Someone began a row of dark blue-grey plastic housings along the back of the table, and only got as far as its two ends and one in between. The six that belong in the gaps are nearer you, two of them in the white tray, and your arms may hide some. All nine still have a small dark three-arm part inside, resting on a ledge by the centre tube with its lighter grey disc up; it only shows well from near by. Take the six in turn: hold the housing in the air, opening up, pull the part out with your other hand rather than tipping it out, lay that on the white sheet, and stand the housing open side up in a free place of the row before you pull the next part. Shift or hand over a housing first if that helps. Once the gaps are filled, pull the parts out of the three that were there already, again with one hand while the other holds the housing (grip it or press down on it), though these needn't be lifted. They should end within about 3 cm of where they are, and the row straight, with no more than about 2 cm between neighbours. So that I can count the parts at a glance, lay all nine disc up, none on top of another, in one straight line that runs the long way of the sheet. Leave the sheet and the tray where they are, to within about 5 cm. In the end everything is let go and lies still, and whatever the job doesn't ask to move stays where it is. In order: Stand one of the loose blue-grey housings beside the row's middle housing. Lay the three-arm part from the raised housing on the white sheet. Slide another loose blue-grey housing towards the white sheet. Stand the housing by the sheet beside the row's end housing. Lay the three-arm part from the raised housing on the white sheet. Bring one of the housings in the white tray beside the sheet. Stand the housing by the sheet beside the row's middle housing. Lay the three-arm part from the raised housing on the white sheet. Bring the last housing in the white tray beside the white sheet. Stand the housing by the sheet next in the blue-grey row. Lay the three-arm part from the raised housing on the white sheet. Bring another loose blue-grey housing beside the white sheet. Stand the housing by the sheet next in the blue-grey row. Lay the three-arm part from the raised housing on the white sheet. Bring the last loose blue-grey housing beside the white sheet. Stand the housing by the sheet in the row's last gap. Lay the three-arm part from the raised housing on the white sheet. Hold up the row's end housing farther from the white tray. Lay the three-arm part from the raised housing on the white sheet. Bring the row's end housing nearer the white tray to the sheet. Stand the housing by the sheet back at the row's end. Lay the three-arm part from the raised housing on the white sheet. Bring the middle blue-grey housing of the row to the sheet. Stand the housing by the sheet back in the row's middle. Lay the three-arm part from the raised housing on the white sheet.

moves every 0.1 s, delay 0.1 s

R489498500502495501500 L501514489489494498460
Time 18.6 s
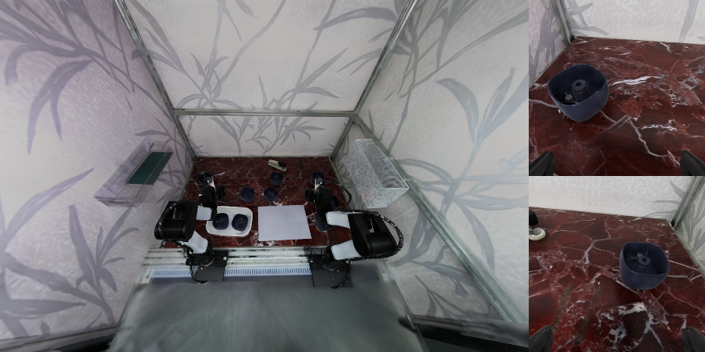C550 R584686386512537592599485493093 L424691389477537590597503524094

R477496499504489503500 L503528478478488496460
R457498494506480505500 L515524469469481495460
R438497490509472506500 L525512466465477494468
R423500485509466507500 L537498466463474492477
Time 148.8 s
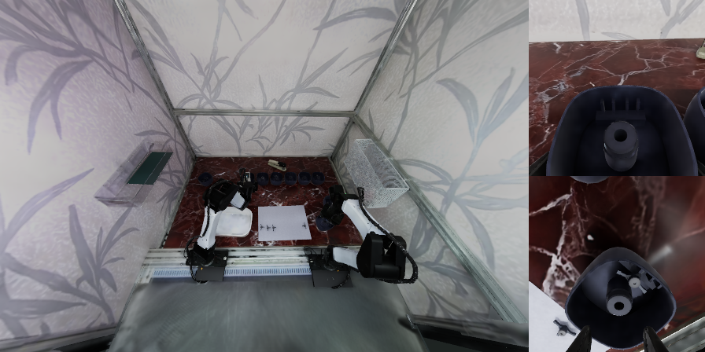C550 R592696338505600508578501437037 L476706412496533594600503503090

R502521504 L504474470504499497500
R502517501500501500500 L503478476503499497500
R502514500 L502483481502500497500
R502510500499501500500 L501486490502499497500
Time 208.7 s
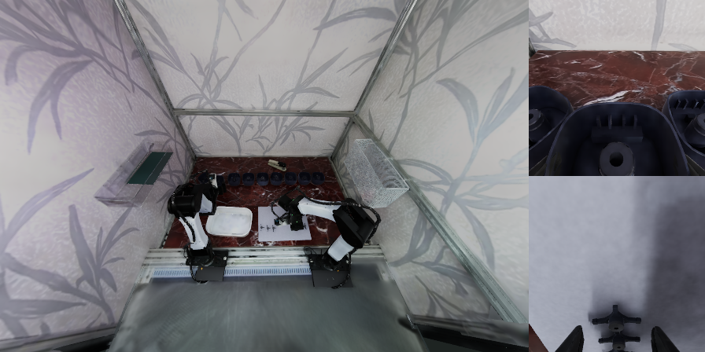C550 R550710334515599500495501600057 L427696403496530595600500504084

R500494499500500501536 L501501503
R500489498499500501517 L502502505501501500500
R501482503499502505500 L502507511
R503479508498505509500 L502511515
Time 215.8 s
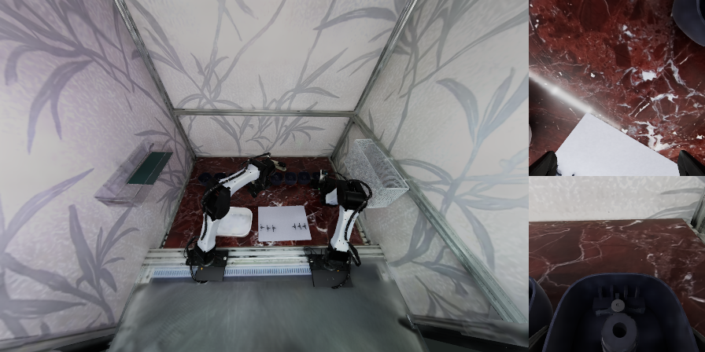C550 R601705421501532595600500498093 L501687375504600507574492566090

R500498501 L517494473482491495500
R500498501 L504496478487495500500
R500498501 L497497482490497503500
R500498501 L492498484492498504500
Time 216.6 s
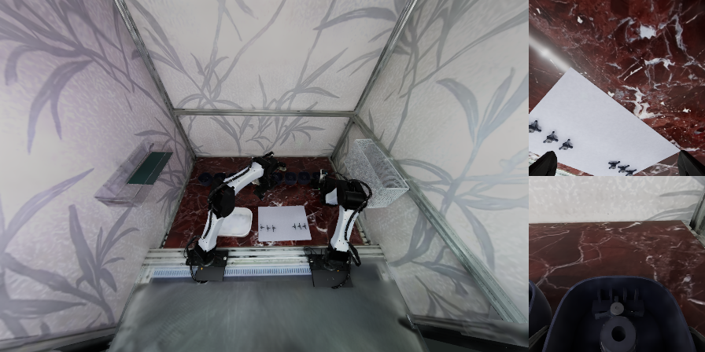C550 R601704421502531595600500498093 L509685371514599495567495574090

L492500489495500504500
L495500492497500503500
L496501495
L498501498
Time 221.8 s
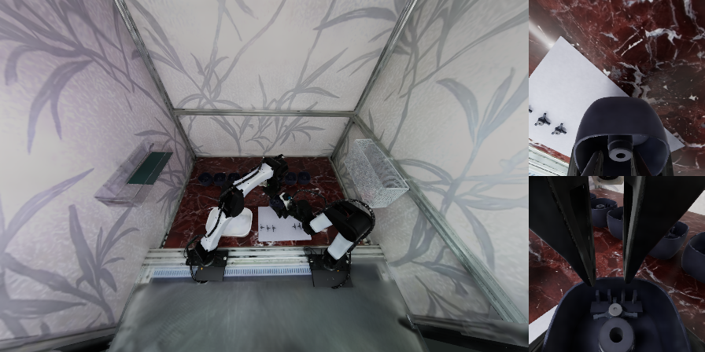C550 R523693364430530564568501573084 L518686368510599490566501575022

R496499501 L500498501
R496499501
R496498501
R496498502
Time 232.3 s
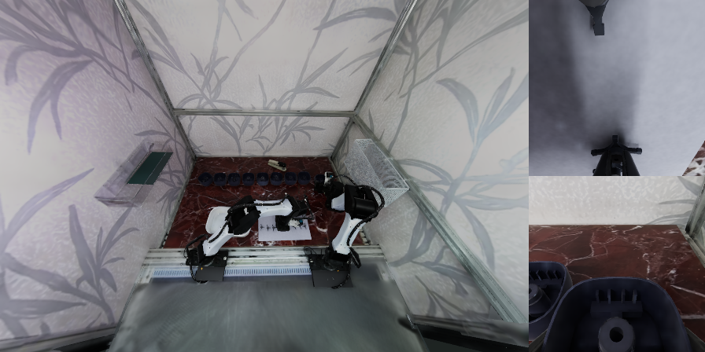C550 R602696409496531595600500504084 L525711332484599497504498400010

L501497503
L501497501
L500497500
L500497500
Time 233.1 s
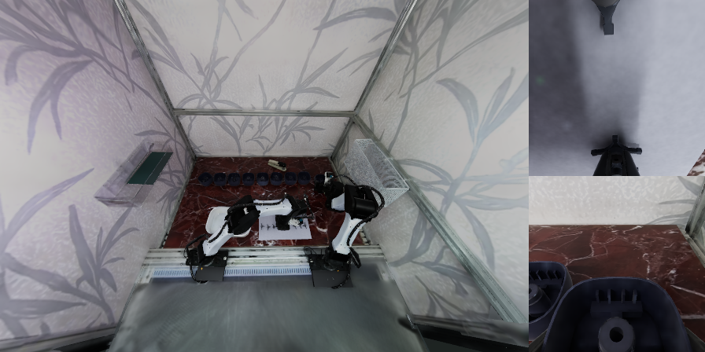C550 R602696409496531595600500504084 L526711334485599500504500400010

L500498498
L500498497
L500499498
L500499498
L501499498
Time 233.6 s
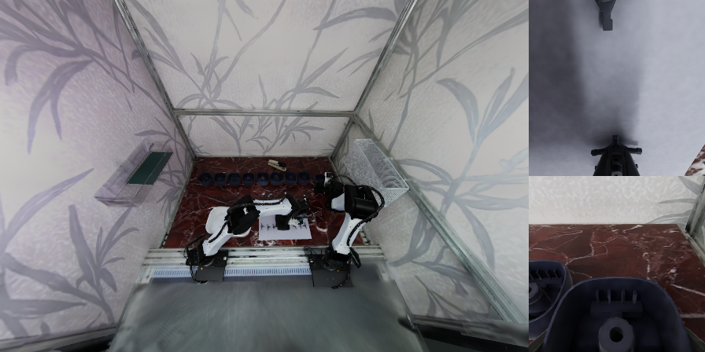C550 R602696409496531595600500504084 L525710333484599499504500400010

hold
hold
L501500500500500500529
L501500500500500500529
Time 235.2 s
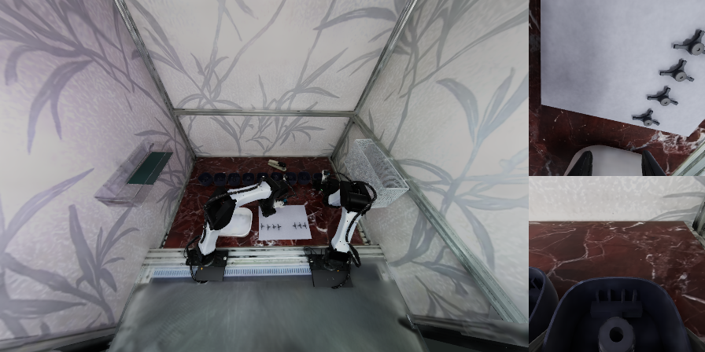C550 R602702418497532595600500503084 L503694348491600497536501407038

R498505512500499500500 L434495540501471497500
R498505509 L434498540501471497500
R498504507 L433503539502471497500
R498503506 L432506539502470497500
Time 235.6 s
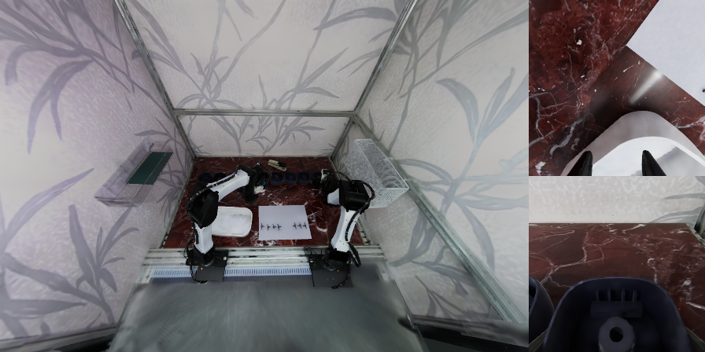C550 R602703420497531595600500503084 L479689362495600497565501424038

R498503506 L432507539502470497500
R498503506 L433508540503470497500
R498502506 L433508541503470497500
R498502505 L434508544503469498500
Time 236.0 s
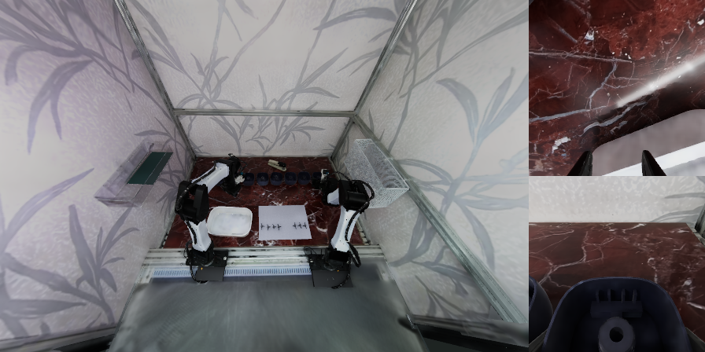C550 R602704421497531595600500503084 L454689373498600498587500451038

R498501502 L434510547503469498500
L434514545501468498500
L433516542500468498500
L433515540500468498500
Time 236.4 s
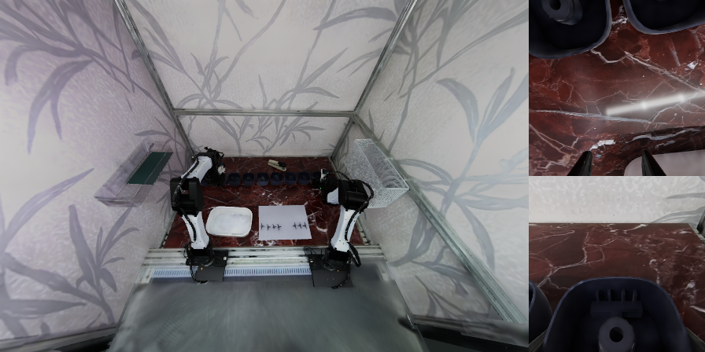C550 R602704422497532595600500504084 L431687388500600504599501484038

L438515537499471499500
L442516534499473499500
L458517527499481499500
L469518520499487499500
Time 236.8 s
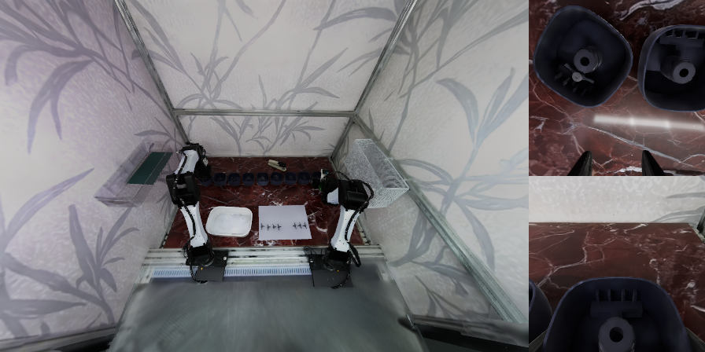C550 R602704422497532595600500504084 L409687402498600509599501514038

L485518509498493499500
L494517505497496499500
L499517502497498499500
L499517503497498499500
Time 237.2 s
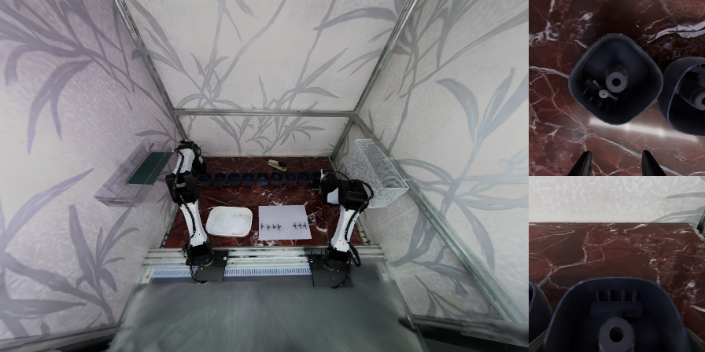C550 R602704422497532595600500504084 L404687405497600509598500522038

L499518503497499499500
L499518503
L499517502
L499510502
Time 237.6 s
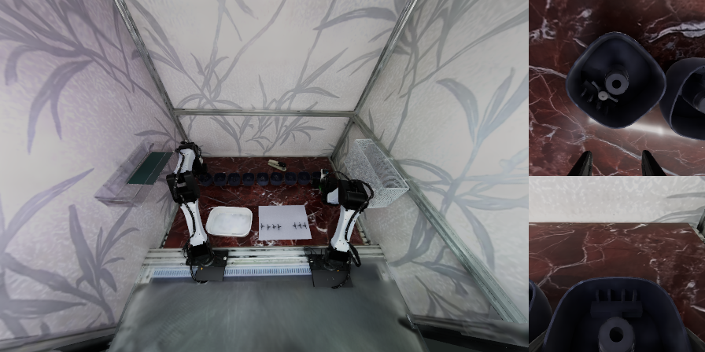C550 R602704422497532595600500504084 L404690405498600507597500522038

L499503503
L499500502
L499499502
hold
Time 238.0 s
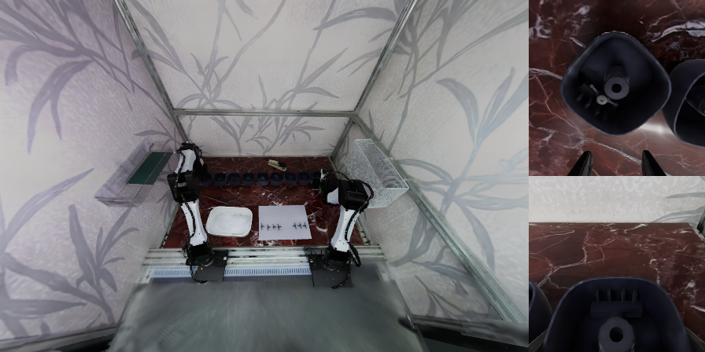C550 R602704422497532595600500504084 L404691405498600506597500523038

hold
hold
R500500500500500500514
R500500500500500500506
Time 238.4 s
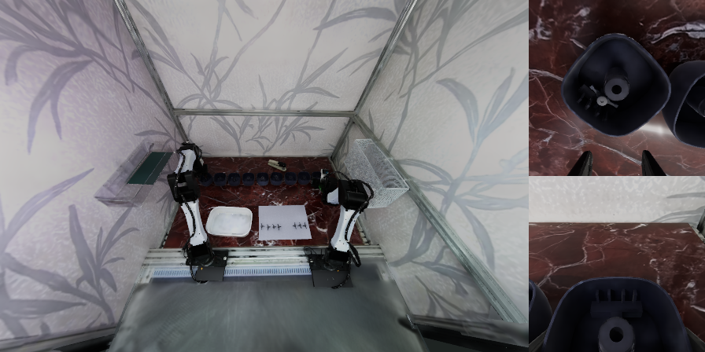C550 R602704422497532595600500504085 L404691406498600507597500523038

hold
hold
R502497499 L499502502500501500500
R504494498501500500500 L499504504499503500500
R504490493 L498509512499505500500
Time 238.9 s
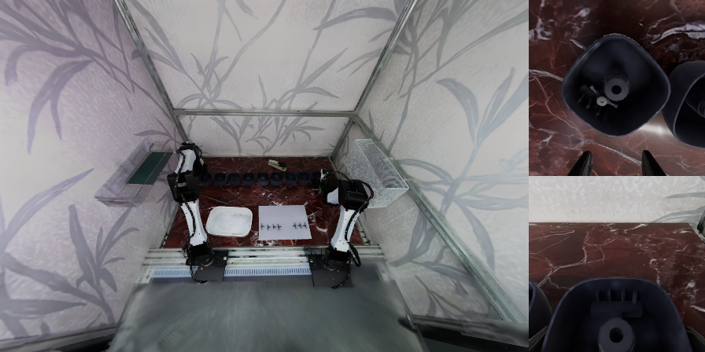C550 R602704422497532595600500504091 L404691407498600507597500523038

R504487488502500500500 L497514517498507500500
R502484478 L497520518498507500500
R501477472503499500500 L498523517499507500500
R503473470505499500500 L500522510499505500500
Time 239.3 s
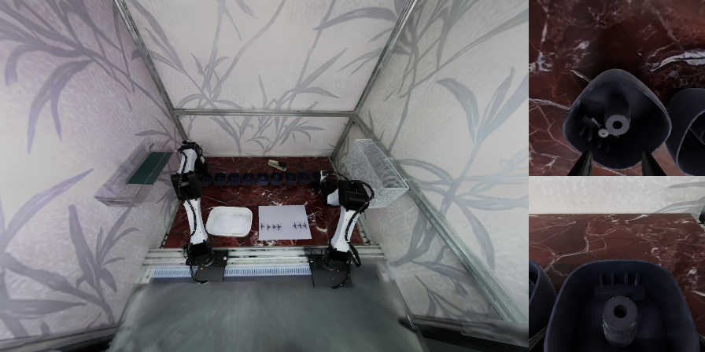C550 R601706416496535593600501504091 L402696414498600509598501518038

R505473470505500499500 L501520507500504500500
R505478475504500499500 L502517504500503500500
R504481480504500499500 L503517501
R503482489504499499500 L503516497498502499500
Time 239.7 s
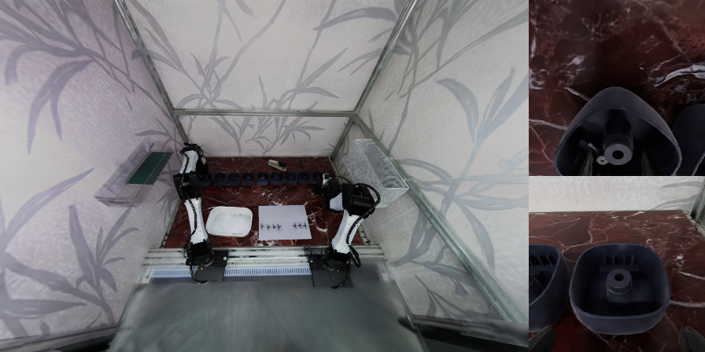C550 R601703409497535594600501503091 L401700416498600510599501517038

R503484494504499499500 L504512496497502499500
R503485497504499499500 L503506498
R503486497504499499500 L503505498
R503486497504499499500 L503505498
R503486497504499499500 L503505498
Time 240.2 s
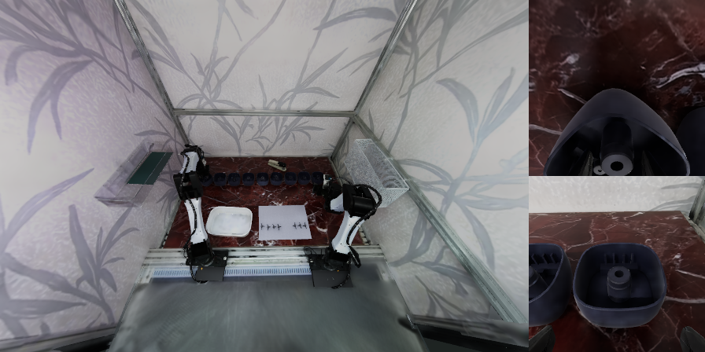C550 R602702407497534594600501503091 L402703415498600508599500517038

R502488498503499499500 L503505498
R501492499 L503505498
R499497499 L502504498
L501502498
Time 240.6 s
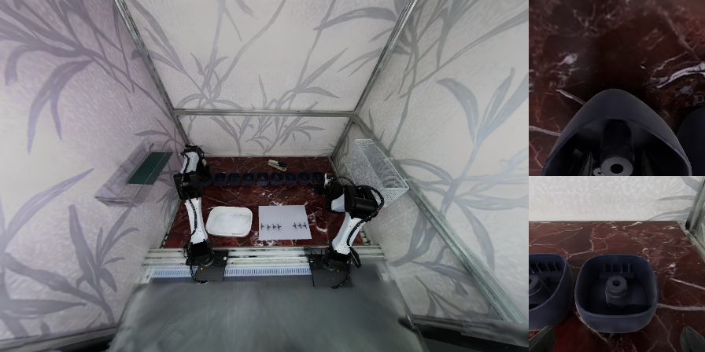C550 R602698407496531595600500504091 L402703415499600508599500516038

R500502499 L501502498
L501501498
L501501498
L500501498
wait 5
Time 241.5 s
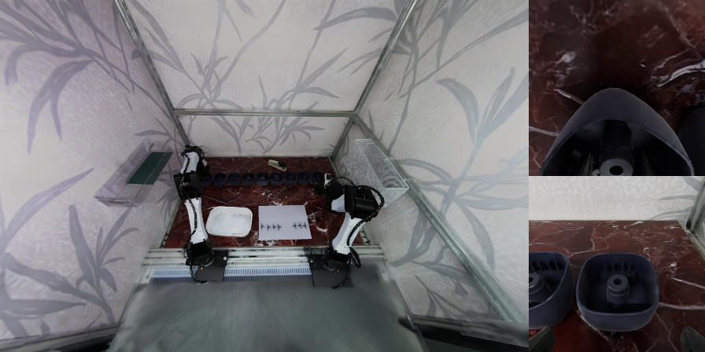C550 R602698407496531595600500504091 L402704415499600507599500515038

hold
L500500500500500500494
L500500500500500500494
L500500500500500500487
L500500500500500500487
L500500500500500500487
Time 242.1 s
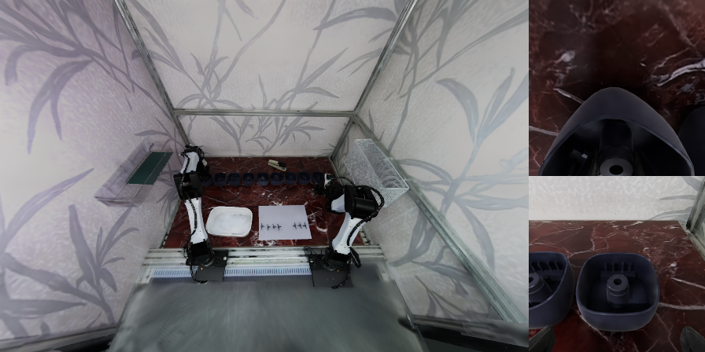C550 R602698407496531595600500504091 L402704415499600507599500515027

L500500500500500500487
L500500500500500500494
L500500500500500500494
R498506492491504501500 L499492501502500501494
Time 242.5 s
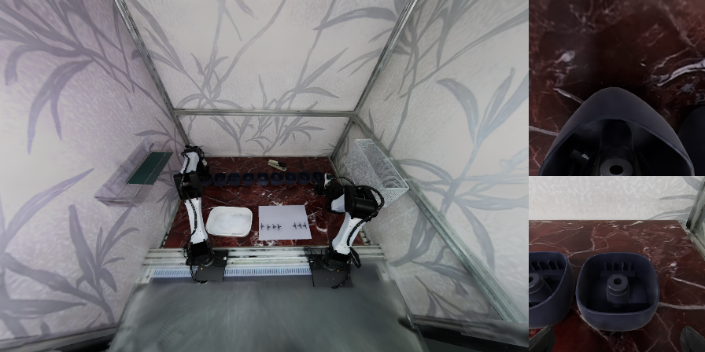C550 R602698406496532595600500504091 L402704415499600507599500515025

R495511483482507501500 L499484502503500501504
R486519464467512501500 L498476498505500501500
R476531447455514501500 L497469493507500502500
R466531435447515502500 L498469477506501502500
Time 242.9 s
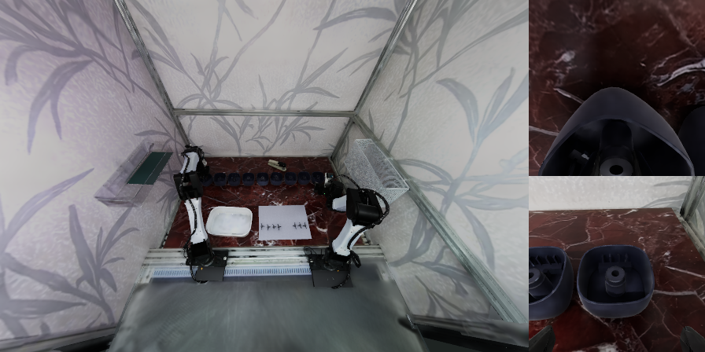C550 R600696402501544590600500498091 L402704414499600507599500515025

R465526430443517502500 L497469466506502502500
R465511432445518503500 L503468463507508502500
R465500432447519503500 L509469466508513502500
R465497429447519504500 L528471475509527502500
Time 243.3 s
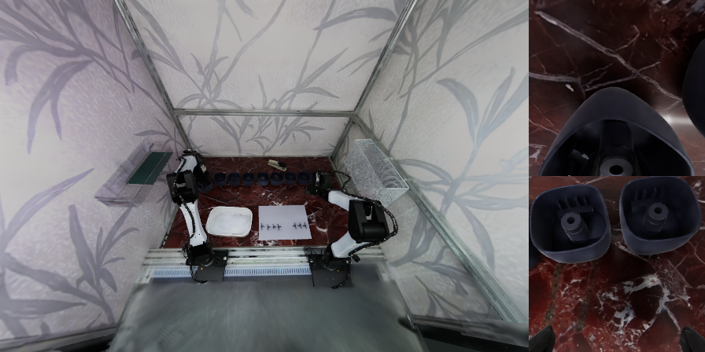C550 R585695391505578562599502489091 L405702398501600501599499511025

R464496428447518505500 L544473481508538501500
R463499430446517506500 L563475490507550500500
R461502431445516507500 L575475496507557499500
R461501438450514508500 L578477497507559499500
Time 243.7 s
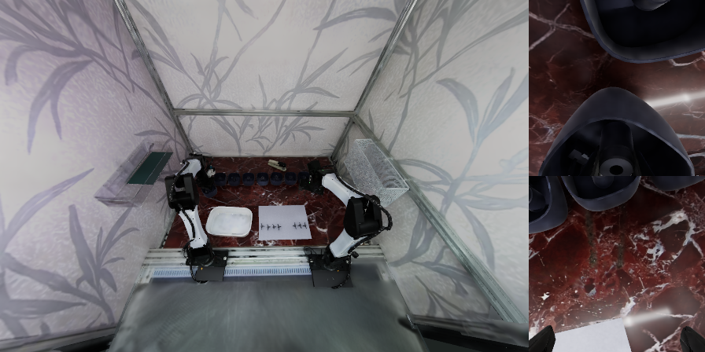C550 R569686379503597523596504474091 L423698388503600501594498466025

R462498445455512509500 L576478494506559498500
R472500457466509506500 L574480492506559498500
R479503468474506504500 L574481491505559498500
R489507475482503501500 L575483489504559498500
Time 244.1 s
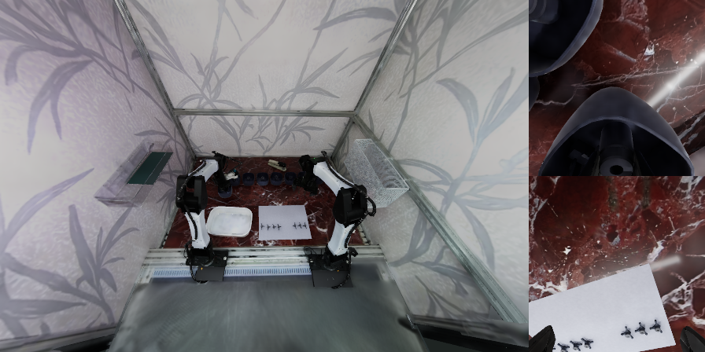C550 R560683374494600499594505465091 L445696386505600500563497423025

R494508483487501499500 L576483489504560497500
R497509485490500498500 L576486492504559496500
R498509487490500498500 L576493493502559497500
R498509487490500498500 L575503491500559498500
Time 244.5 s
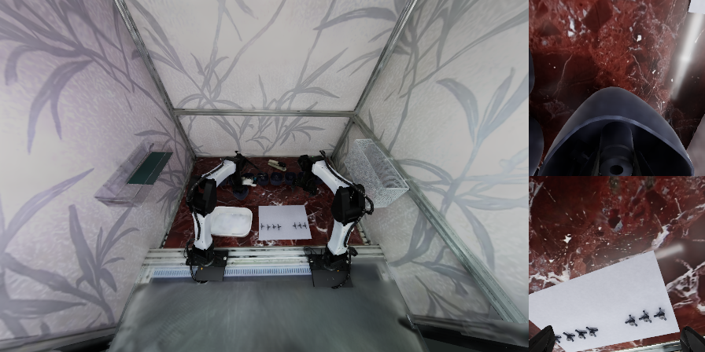C550 R559683372493600494593505463091 L474694382507600498498499400025

R497509487491500498500 L574506488499559498500
R498509487491500498500 L570506489499554498500
R498509487491500498500 L567504491500550498500
R498508488492499498500 L553504496501537497500
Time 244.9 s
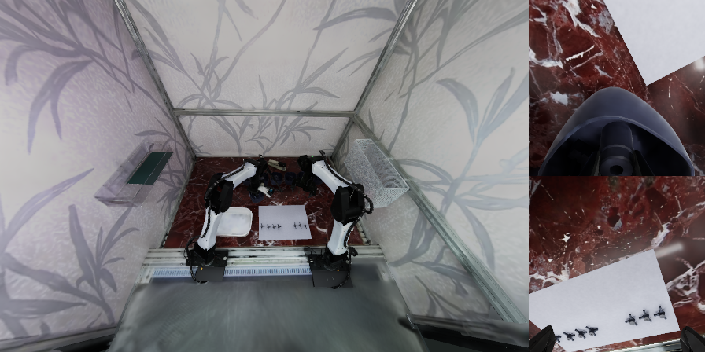C550 R558684371493599492593504463091 L495698379505600494449497414025

R499505491494500499500 L539505498501526497500
R500501495497500500500 L520504499500514498500
R500499498 L509504502501505498500
L504502502
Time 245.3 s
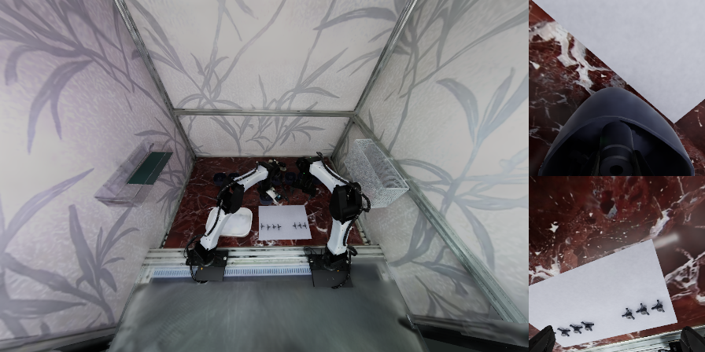C550 R558685369494599486593500463091 L508702378504600493428498431025

L503501501
L502501501
L502499501500500498500
L502498501
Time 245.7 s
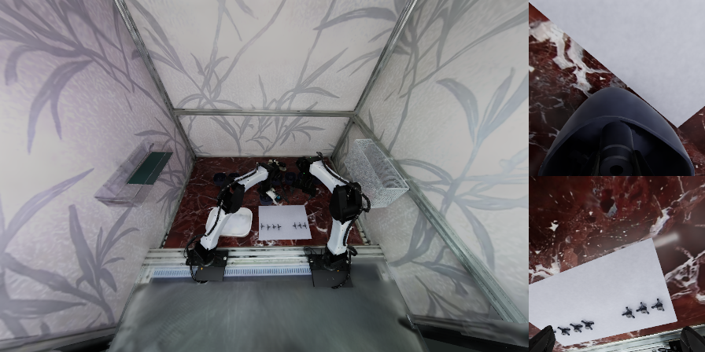C550 R558685369494599486593500463091 L508704378504600493427498431025

L502499500
L502499500
L502499500
L502499500
L502498500
L502499500
L502499500
L502499499
L501499499
R500500500500500500460 L501498499499500499514
R500500500500500500460 L502498499499500499514
R500500500500500500460 L502498500500500499509
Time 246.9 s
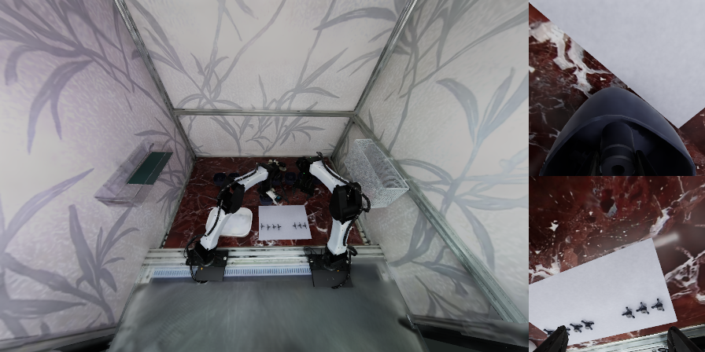C550 R558685369494599486593500463062 L508704378504600493427499431033

R500500500500500500470 L501498501
R500500500500500500480 L499493498499500501500
R500500500500500500495 L497488495498500501500
L498475496497496500500
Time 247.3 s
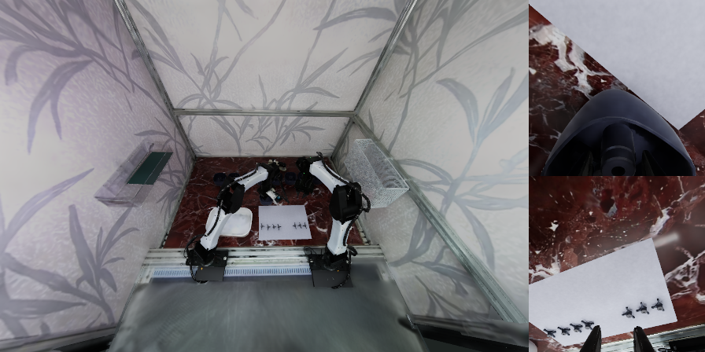C550 R558685369494599486593500463022 L508703378505600493427498431038

L500464498498492497500
L508457502498481490500
L512458502496470485500
L514461502494458477500
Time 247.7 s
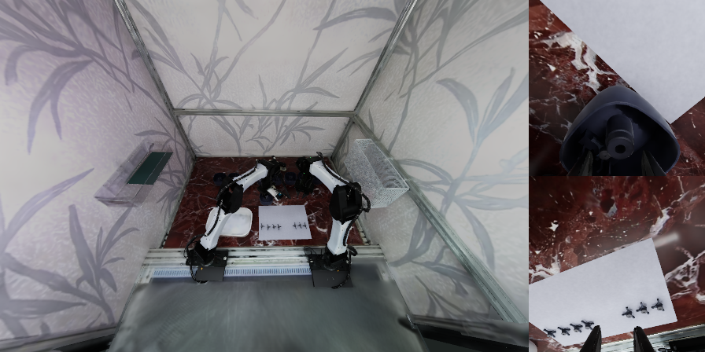C550 R558685369494599486593500463022 L510697378510599490433499426038

L518462504495449471500
L516467504496445468500
L519469510498443465500
L520471513503442464500
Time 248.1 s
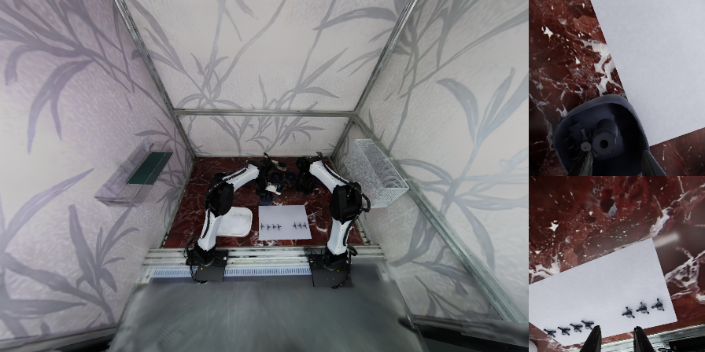C550 R558685369494599486593500463022 L509693373533594492475500403038

L519469515506441463500
L516467517511440463500
L513464521516438463500
L509464521521436464500
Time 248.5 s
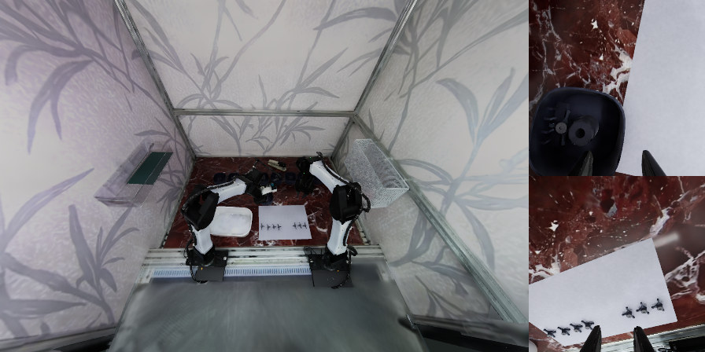C550 R558685369494599486593500463022 L507695368552584516531498405038

L504462523525434465500
L497464521529433467500
L492464519533432469500
L487470512535433473500
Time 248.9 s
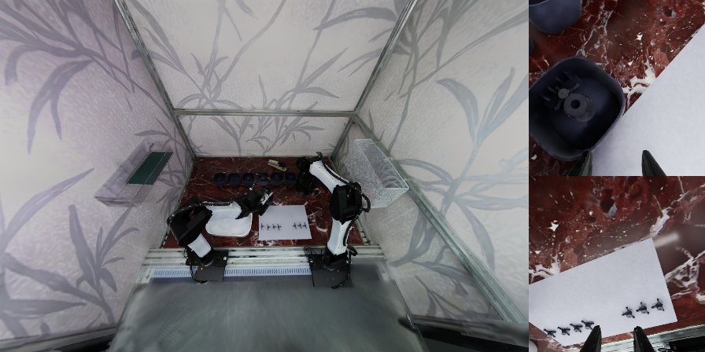C550 R558685369494599486593500463022 L507698362546570555575502434038

L484476507536434477500
L484487503534441483500
L484492498532447489500
L496484502526462490500
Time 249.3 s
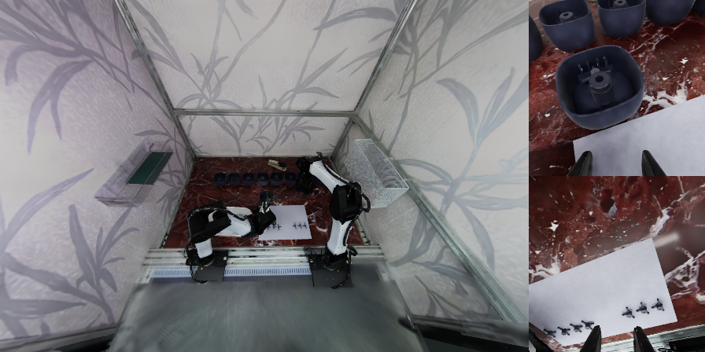C550 R558685369494599486593500463022 L507704358512546588598509482038

L506480504520474490500
L500481505514483493500
L495485504510488496500
L492488503508491498500
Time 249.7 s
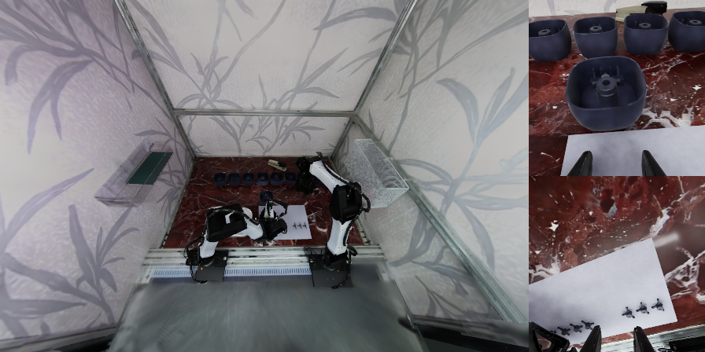C550 R558685369494599486593500463022 L510702358500536593600503498038

L494488503507492498500
L495488503507493498500
L497488503507494498500
L497489503506495499500
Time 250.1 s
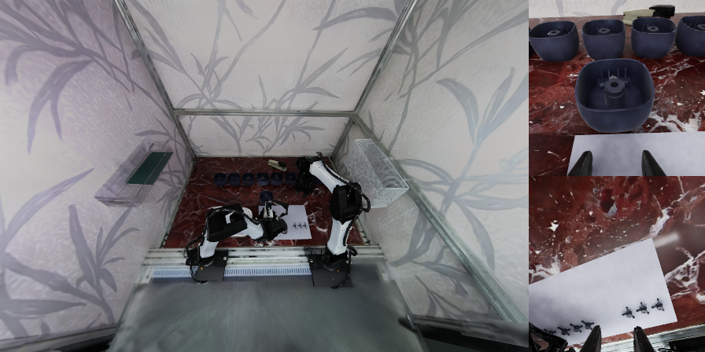C550 R558685369494599486593500463022 L509701358497535594600502502038

L498492502505497500500
L499495501503498500500
L500497500
hold
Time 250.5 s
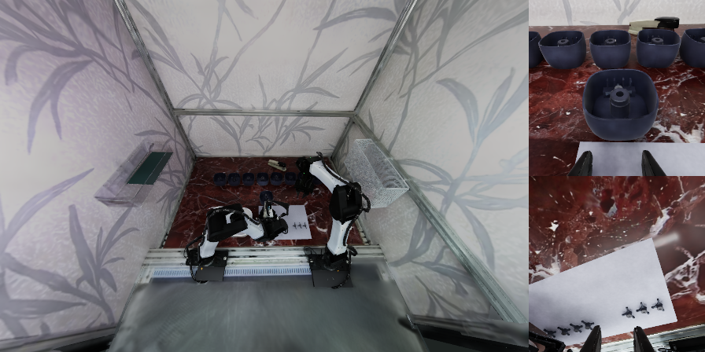C550 R558685369494599486593500463022 L508699359494530595600502506038

hold
hold
hold
R495500500 L501501503500500499540
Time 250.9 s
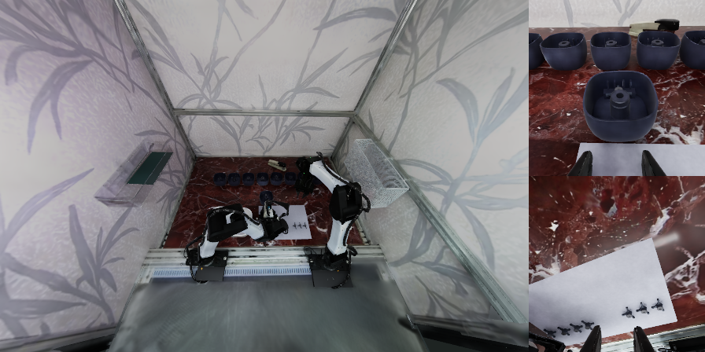C550 R558685369494599486593500463022 L508699359494530595600502506038

R489500500500502500500 L502501506500500499540
R478500500 L503502512500500499537
R469500500 L504503515500501499517
R470501500499500500500 L503504520500501499509
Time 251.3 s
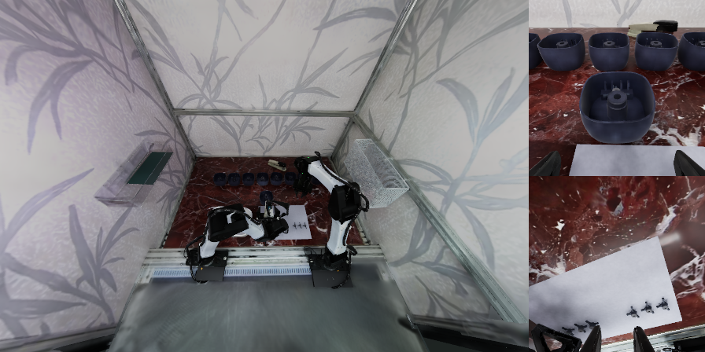C550 R554685369494599486593500463022 L509699360494529596600501506089

R476501500 L503506522
R488501498 L505508522498503499500
R495500497499501499500 L506509521498503499500
R499499496 L506507520498504499500
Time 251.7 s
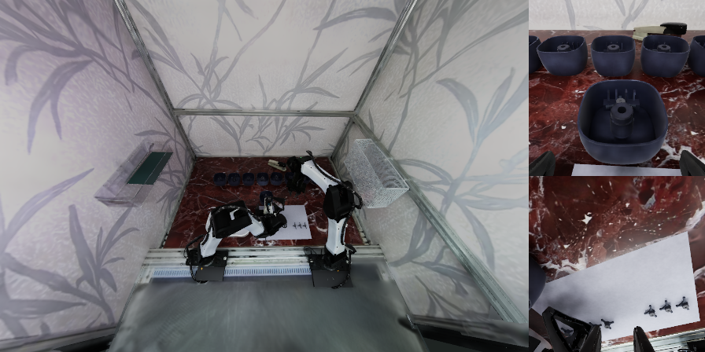C550 R547685370494599487593501463022 L508700366491528596600502509093

R499499496 L505507518498504499500
R499499496 L505505517498504499500
R499499496 L506504517498504499500
R500499497 L506503517498504499500
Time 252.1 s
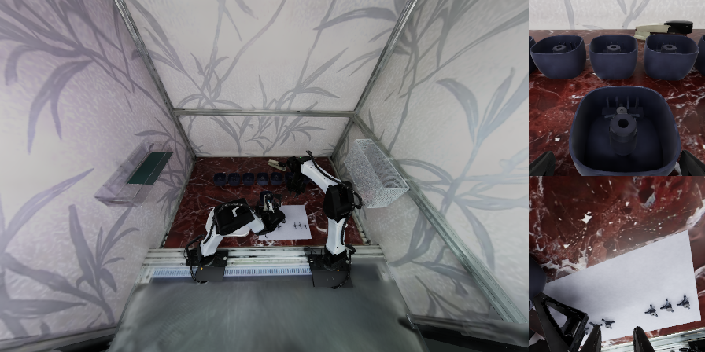C550 R547685370494599487593501463022 L507702371491528596600502509093

R501499498 L506503517498504499500
L505504516498504499500
L505504515498504498500
L504504512498503498500
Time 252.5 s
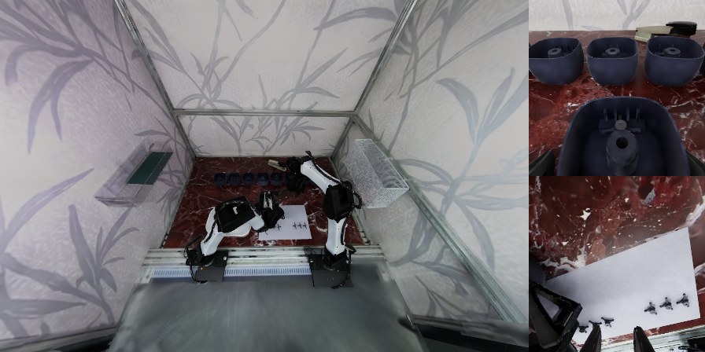C550 R546685369494599486593500463022 L507703376490528595600503509093

L504503510498503498500
L505502507498503498500
L504502505498503499500
L505503504498503499500
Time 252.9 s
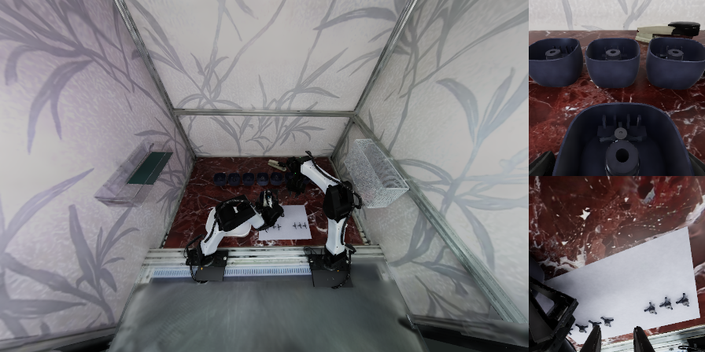C550 R546685369494599486593500463022 L507703378490528595599502510093

L504503503498503499500
L504504503498504499500
L503504503498503499500
L503503502498503499500
